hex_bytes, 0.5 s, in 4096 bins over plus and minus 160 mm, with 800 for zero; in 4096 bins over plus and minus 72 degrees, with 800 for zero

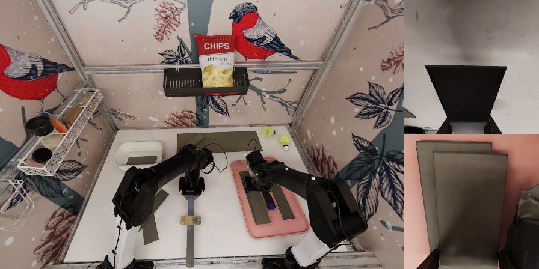R 239 788 382, 2 98 21, 99 -5 11, 56. L -54 742 316, -8 97 -24, 100 9 3, 27. Camera 811, -1 73 68, 100 1 0

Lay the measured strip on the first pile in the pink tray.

8068048017FE7FD7FA82A8017FF8088007FE804DA3
